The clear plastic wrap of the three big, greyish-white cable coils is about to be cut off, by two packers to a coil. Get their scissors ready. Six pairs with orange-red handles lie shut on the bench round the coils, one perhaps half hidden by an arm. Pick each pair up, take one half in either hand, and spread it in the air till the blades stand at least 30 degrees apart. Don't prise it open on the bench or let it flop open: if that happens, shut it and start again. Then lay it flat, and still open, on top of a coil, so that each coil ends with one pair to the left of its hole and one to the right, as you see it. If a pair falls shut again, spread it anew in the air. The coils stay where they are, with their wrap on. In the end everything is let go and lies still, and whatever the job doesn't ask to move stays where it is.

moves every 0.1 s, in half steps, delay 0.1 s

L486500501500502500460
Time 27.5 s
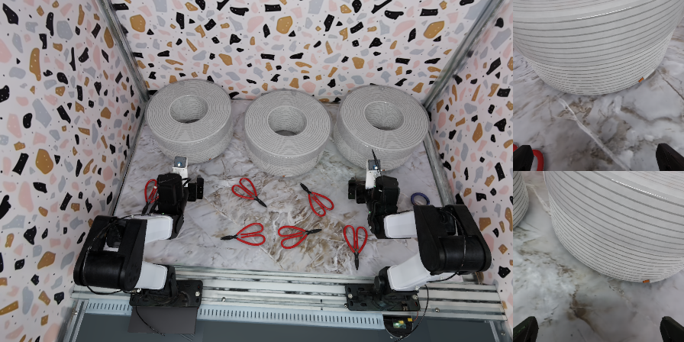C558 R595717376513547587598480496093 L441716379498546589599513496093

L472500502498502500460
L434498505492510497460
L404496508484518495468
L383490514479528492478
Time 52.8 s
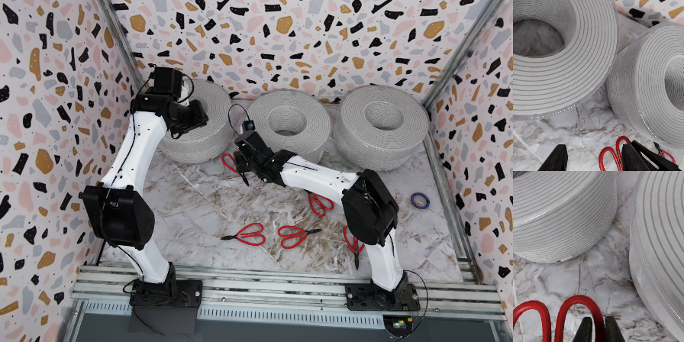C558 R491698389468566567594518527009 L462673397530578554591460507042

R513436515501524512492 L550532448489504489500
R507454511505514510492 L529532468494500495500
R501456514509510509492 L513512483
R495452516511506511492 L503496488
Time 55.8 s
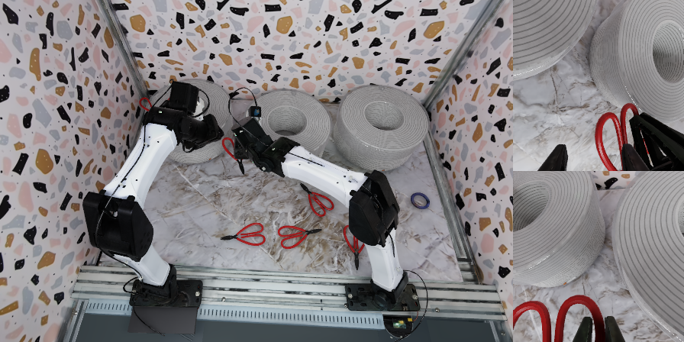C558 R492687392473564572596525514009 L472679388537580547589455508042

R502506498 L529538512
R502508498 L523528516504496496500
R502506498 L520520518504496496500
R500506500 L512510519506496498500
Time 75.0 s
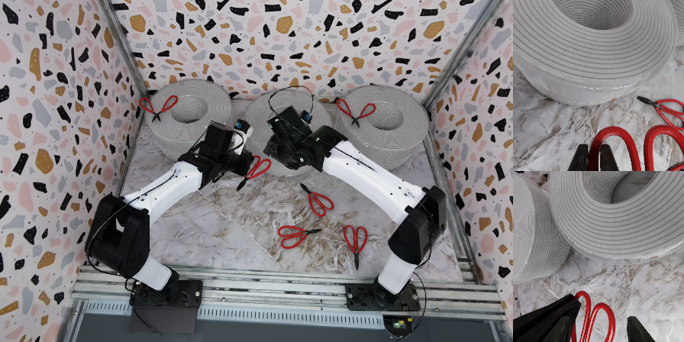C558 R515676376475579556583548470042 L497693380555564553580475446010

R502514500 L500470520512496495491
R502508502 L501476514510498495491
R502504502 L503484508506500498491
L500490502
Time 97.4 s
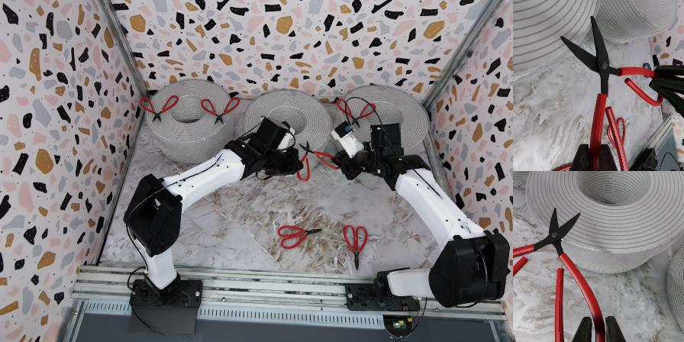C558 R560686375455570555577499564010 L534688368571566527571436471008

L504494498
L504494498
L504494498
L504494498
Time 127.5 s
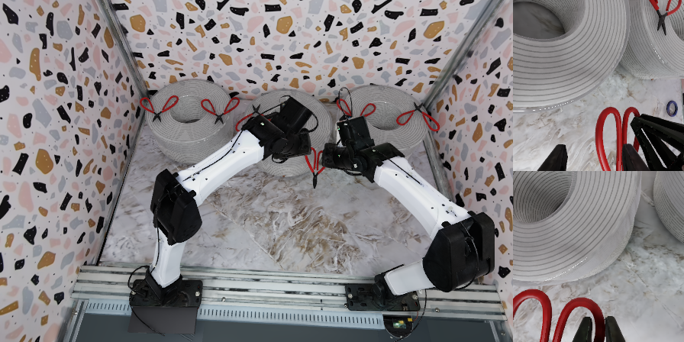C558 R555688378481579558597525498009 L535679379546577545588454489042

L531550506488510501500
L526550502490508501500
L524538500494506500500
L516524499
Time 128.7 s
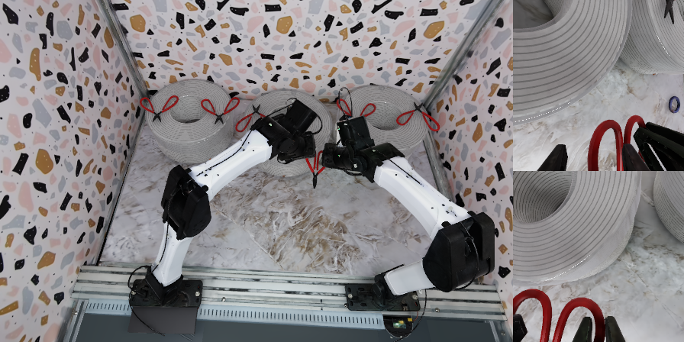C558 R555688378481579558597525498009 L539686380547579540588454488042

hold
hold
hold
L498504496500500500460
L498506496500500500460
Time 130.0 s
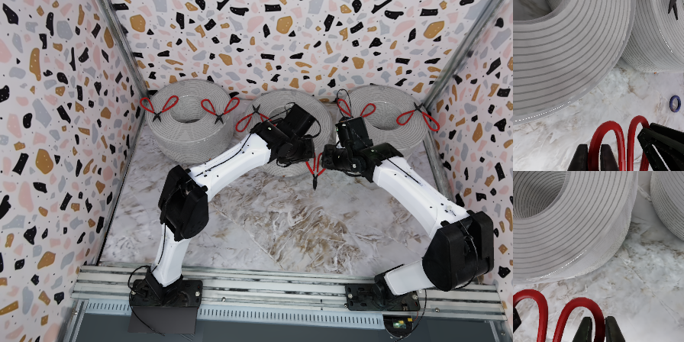C558 R555689377484581556597522496009 L539688379549578540587452488010

R535478481496552472492 L463490495508450469491
R543474480498558470492 L468492497507446465491
R543476484502552474492 L478496500504452470491
R539478485504546478492 L488496499502462474491
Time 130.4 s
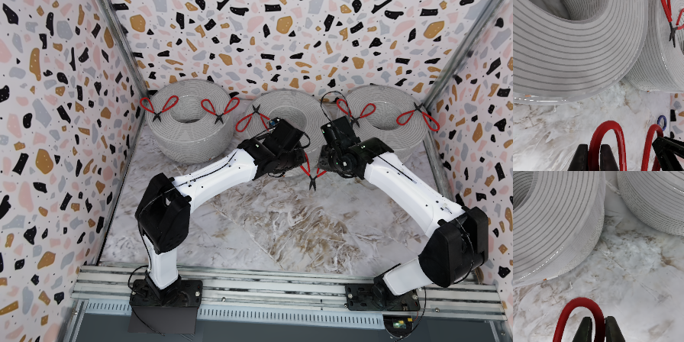C558 R558687374506584553597508478009 L533688377548570553581441505010

R529484492505532488492 L498494502501474482491
R518486497505522494492 L498494502501484488491
R508490499506512498492 L498492502499490492491
R502490502504508500492 L498492502500492494491
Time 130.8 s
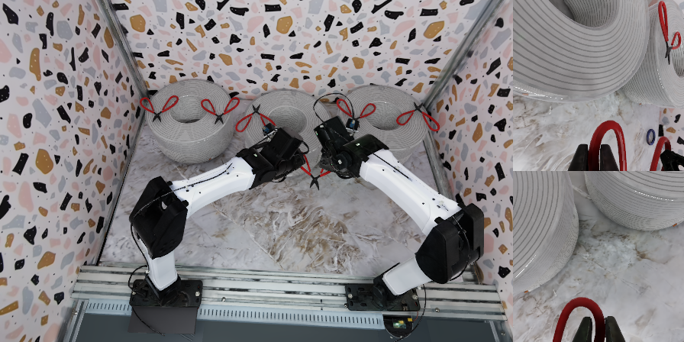C558 R562686372519583552594500465009 L532689376547566559576436512010

R500492502504506500492 L496492502500494496491
R500492502504506500492 L496492500498494496491
R498494502 L498494500498494496491
R498496502 L498494498
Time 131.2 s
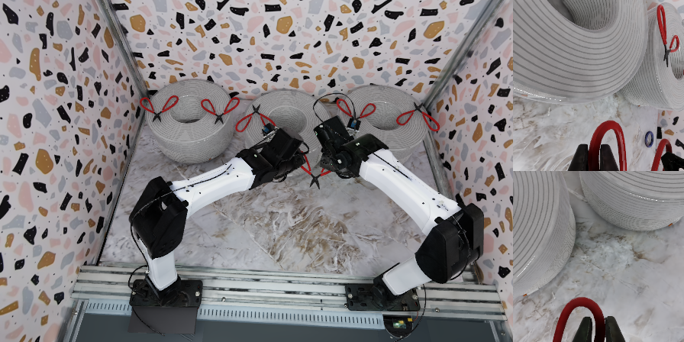C558 R562685372521583552592500462009 L532689377546565560575435513010

R496498500 L500496498
R496500500
R496500500 L502498498
R496500500 L504498498
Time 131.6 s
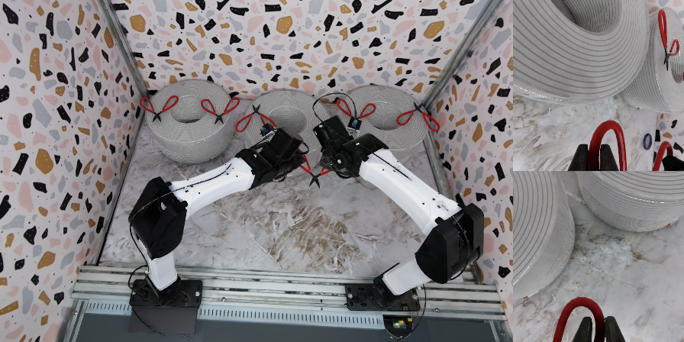C558 R562685372522582553592501461009 L531688377545565561574434515010

R496500500 L504496498
L504496500
L504496500
L504496500
L504496500
L504496502
L502496502
L502496502
L504496502
L502496502
L504496502
L502496502
L504496502
L504496502
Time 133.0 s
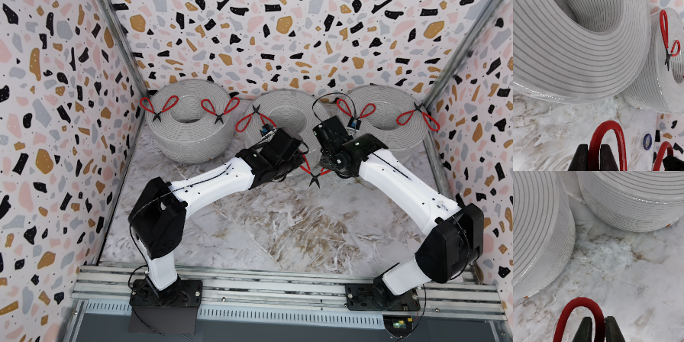C558 R562685372522582553592500461009 L531688377545566561574435516010

L502498502
L504498502
hold
L504498500502502498533
L504498500502502498533
R504504500 L502500502502500500525
R522508496496504494492 L492504503
R525510492493504493492 L488506505
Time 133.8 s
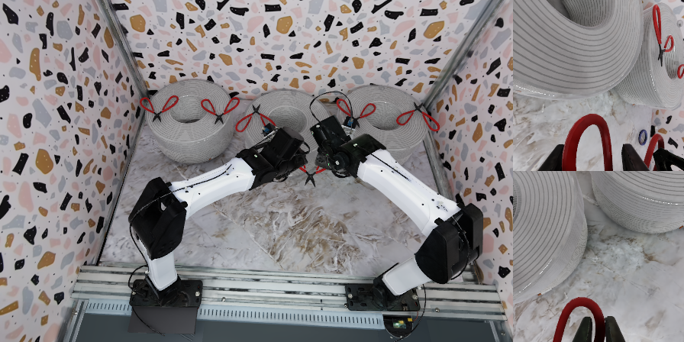C558 R558684373517581556593505464009 L533687376548564560573433514042

R523510492493504493492 L488506505
R521510490493504493492 L490506503
R515508491495502492492 L488502501
R511508493496500494492 L486500499
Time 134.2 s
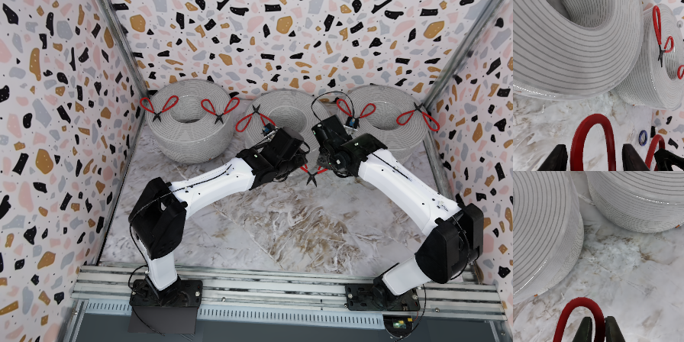C558 R560684373519582554593504462009 L533687376548564560573433514042

R510506495 L467482493498500504500
R508504497 L449464486498502506500
R509504511 L404460474502516522500
R510504523 L367462467505526536500
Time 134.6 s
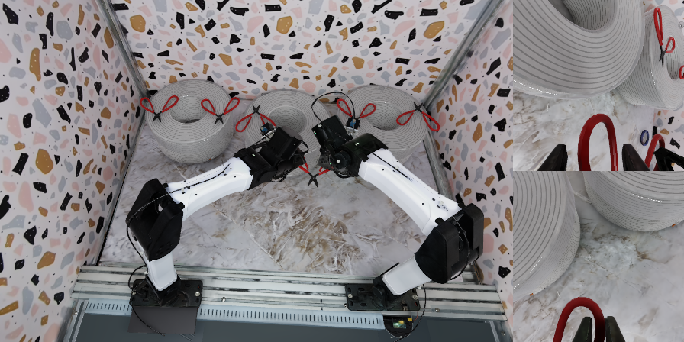C558 R561684372520582553593502462009 L530685375547565560574434514042

R517498561502502500492 L336484457504538552500
R518488595506502502492 L329508448503546564500
R519470639510504505492 L329526440500554572500
R517462663515502509492 L330532436500558574500
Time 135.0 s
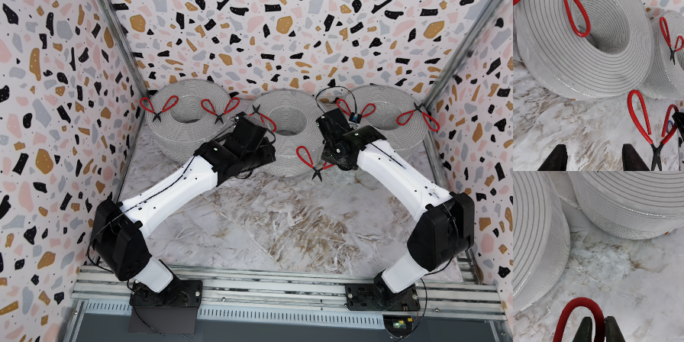C558 R566686381525583550591497459009 L506677373541569560586450500042

R516468667515500509492 L332528433498560574500
R515480659511498509492 L334524431498560572500
R509496636509496509492 L354522436497554564500
R506508618507496507492 L373524438494548555500
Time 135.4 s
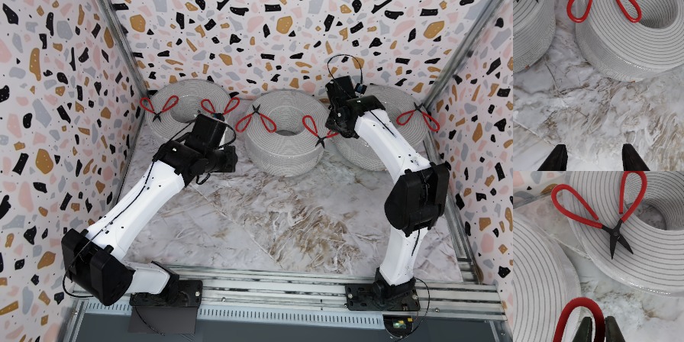C558 R572684407527580553589501454009 L478677367528578556596481479042

R501526582505494508492 L410526449491538539500
R495534563503494508492 L438524459490528525500
R489540537503494508492 L469524468491520513500
R484536529507494507492 L488522473491514507500
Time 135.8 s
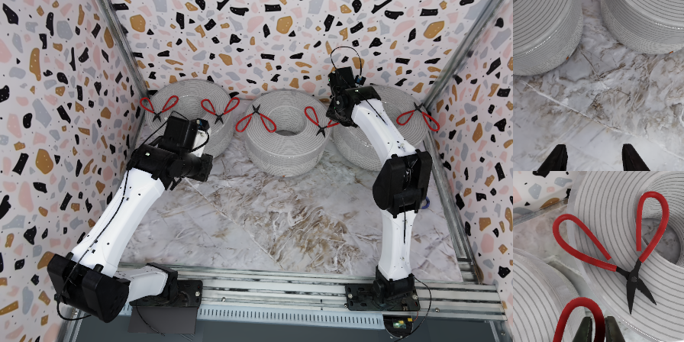C558 R575690419527581552588501453009 L463677363520583553594500465042

R482524524511494507492 L496518478492510503500
R484520519509496507492 L497514482492506501500
R484502519511496509492 L497512484494504498500
R484492519511496509492 L497514484492502499500
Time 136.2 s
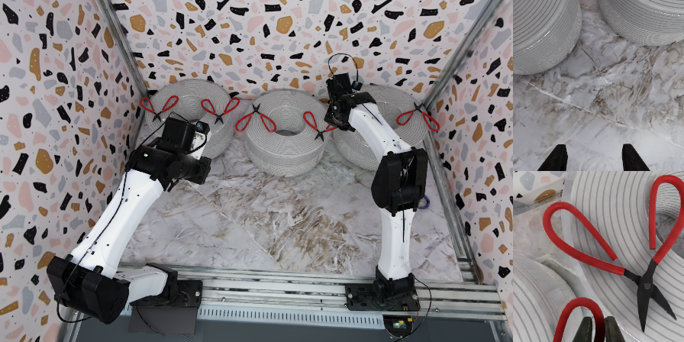C558 R575696420527581552589500454009 L462678362520584551592502462042

R485494513509496507492 L497512486494502498500
R485492511507496507492 L499506490
R485492511507496507492 L500502496
R485492509507496507492
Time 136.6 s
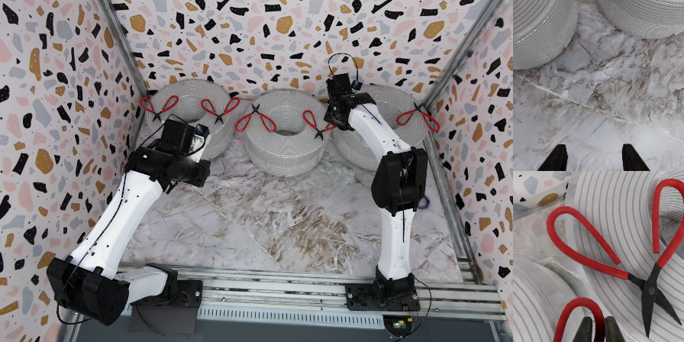C558 R575696421527580553589501454009 L462679360521585549592500460042

R487492509507496507492
R490492505504496506492
R492490503
R494490500
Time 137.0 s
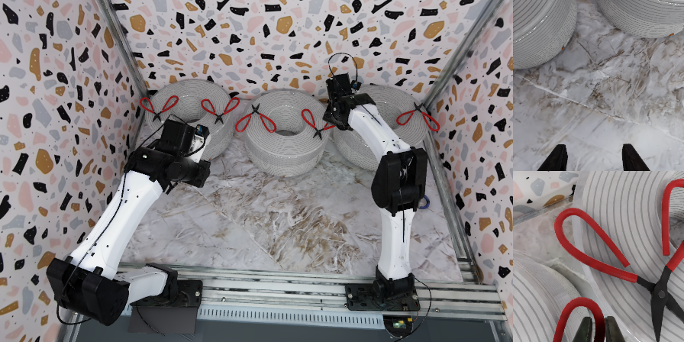C558 R573696422524580555589504455009 L462679359521585548592500460042

R498490498
R500490498
R500490498
R502492498
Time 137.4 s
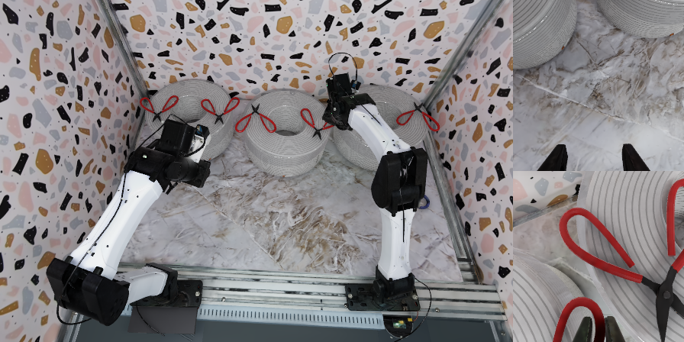C558 R573696423523580556589506456009 L462679359521585548592500460042

R502492498
R502494498
hold
hold
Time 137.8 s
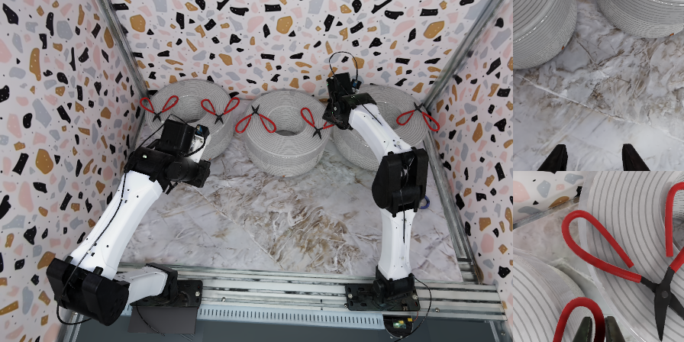C558 R573695423522580556590506456009 L462679359521585548592500460042

hold
R502498498500502498514
R502498498500502498514
R502496498500502498512
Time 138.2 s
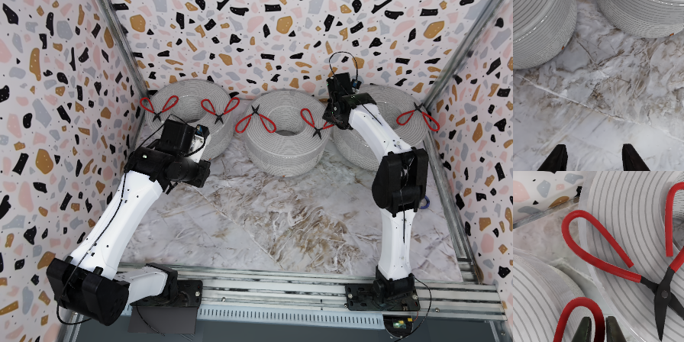C558 R573695423522580556590506456016 L462679359521585548592500460042

R504496500
R504488500
R504478500
R504454498
